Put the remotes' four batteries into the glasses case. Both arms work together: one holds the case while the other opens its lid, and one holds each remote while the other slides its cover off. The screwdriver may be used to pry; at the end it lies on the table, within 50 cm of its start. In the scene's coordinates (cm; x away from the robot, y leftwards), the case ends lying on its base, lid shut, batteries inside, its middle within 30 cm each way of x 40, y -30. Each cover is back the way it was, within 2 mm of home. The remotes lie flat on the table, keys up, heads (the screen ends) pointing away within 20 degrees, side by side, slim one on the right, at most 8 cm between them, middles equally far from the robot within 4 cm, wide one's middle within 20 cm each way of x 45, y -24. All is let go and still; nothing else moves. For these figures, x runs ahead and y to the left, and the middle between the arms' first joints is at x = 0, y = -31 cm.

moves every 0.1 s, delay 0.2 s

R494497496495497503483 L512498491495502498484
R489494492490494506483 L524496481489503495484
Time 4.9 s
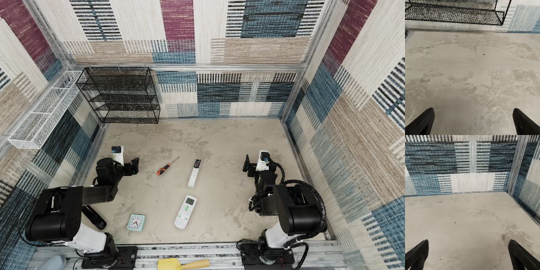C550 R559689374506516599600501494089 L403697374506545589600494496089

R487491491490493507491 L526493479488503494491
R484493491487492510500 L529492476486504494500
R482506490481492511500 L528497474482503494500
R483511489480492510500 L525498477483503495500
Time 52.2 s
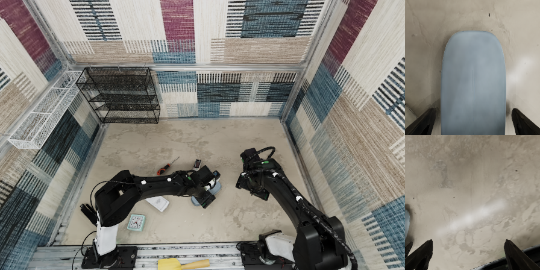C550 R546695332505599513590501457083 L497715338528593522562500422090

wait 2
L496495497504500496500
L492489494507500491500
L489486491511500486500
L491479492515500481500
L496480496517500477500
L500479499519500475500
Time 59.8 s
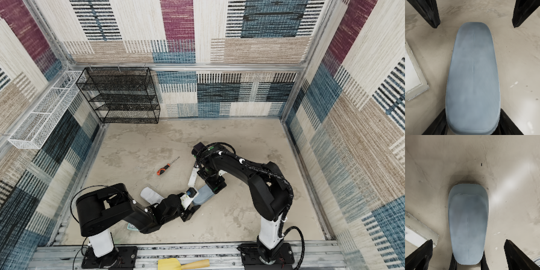C550 R502704343497600499563502423084 L486716329564556552562501422056

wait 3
R496508499
R493514497
R491518496
R490518497
R492518499
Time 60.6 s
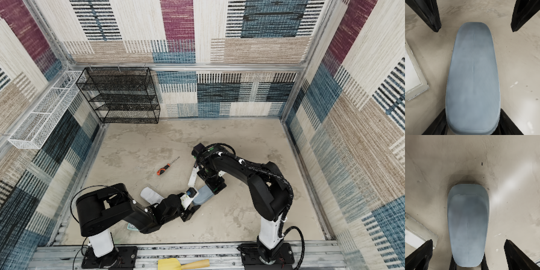C550 R502706342497600500564502423084 L486716329564556552562501422056

R495516500
R497515500
R497514499
R497514499
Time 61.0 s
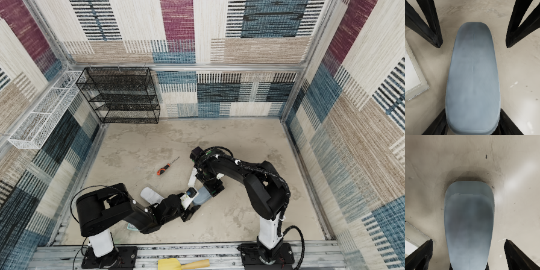C550 R500710342496600500563502423084 L486716329564556552563501422056

R497514499
R497512499
R497509499
R498507499
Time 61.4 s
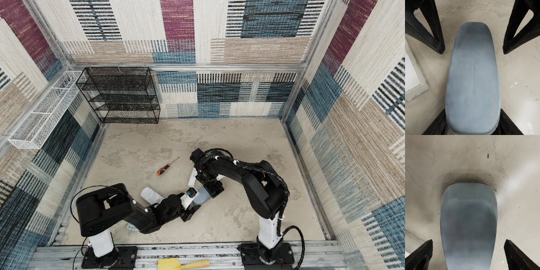C550 R500713342496600500563502423084 L486716329564556552563501422056

R498506498
R498506498
R499505498
R500503499
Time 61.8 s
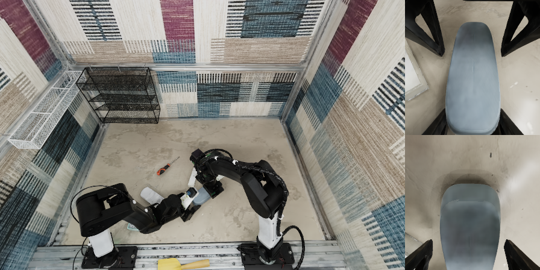C550 R500714342496600500563502423084 L486716329564556552563501422056

hold
R500500500500500500466
R500499500500500500466
R500499500500500500481
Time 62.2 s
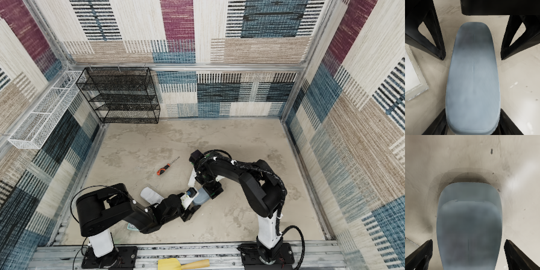C550 R500715341497600499563502423065 L486716329564556552563501422056

R500499500500500500490
R500500500500500500490
R500500500500500500490
R500500500
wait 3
R500498500504500503490
R500496500508500507490
R501495499511500509490
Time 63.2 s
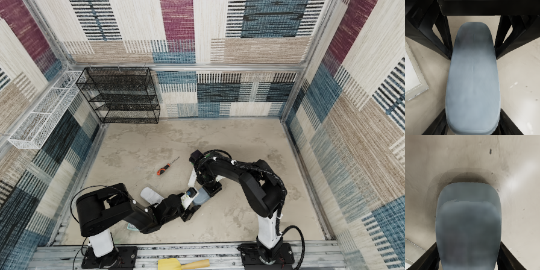C550 R500715341497600499563502423061 L486716329564556552562501422056

R500493500513499511490
R498492502515498512490 L499501500496498498490
R497491502516497512490 L498502500495497497490
R497493503511497509490 L497501501497498498490
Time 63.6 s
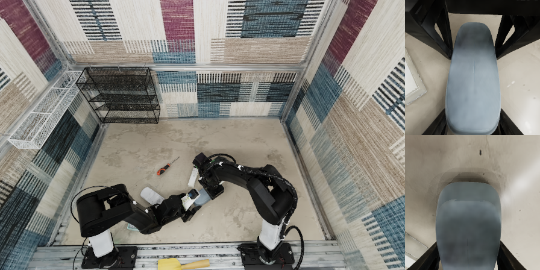C550 R501714340486598512561518422061 L487716328565556552561503420056

R496495503507498505490 L497501502
R496497503503499503490 L497501502
R496497503503499502490 L497501502
R496497503503499502490 L497501501
